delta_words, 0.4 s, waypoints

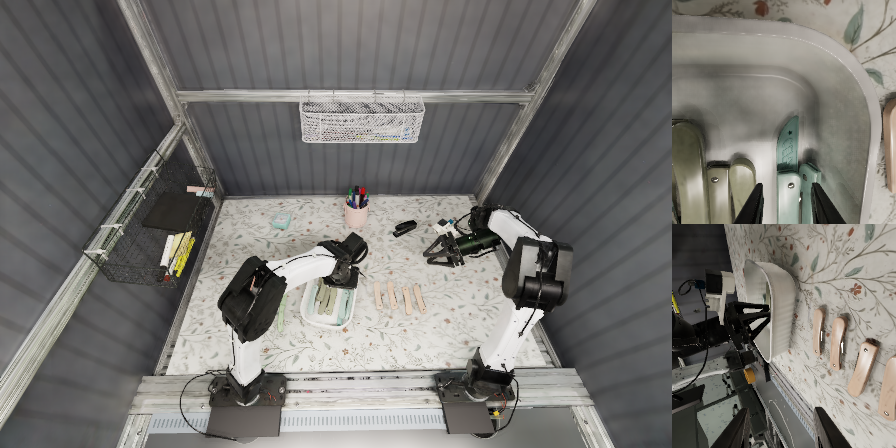R 286 716 460, -86 51 -6, 51 86 -3, 39. L 25 821 426, 14 97 20, 98 -10 -19, 29. Camera 880, 0 77 64, 100 0 0

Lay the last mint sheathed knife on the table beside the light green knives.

R right 0 tipaway 0 open 1 L right 2 down 31 away 5 tipaway 0 close 1
